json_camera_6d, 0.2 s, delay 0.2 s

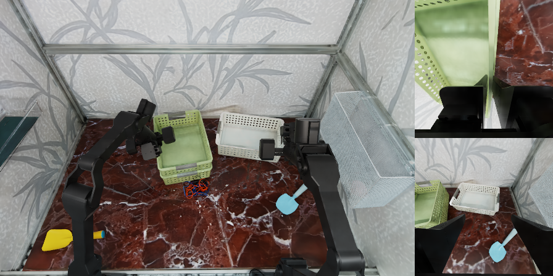R 249 23 769, 2 -18 98, 100 2 -1, 86. L -200 34 956, 19 36 91, -95 29 9, 3. Camera 887, 0 -64 -77
{"right": {"position": [0.249, 0.023, 0.769], "rotation": [0.013, -0.984, -0.179, 1.000, 0.015, -0.013], "gripper": 0.086}, "left": {"position": [-0.200, 0.034, 0.956], "rotation": [0.229, 0.887, -0.402, -0.954, 0.286, 0.087], "gripper": 0.003}}

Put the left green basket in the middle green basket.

{"right": {"position": [0.249, 0.023, 0.769], "rotation": [0.013, -0.983, -0.181, 1.000, 0.015, -0.013], "gripper": 0.086}, "left": {"position": [-0.201, 0.039, 0.963], "rotation": [0.228, 0.888, -0.399, -0.955, 0.285, 0.088], "gripper": 0.000}}
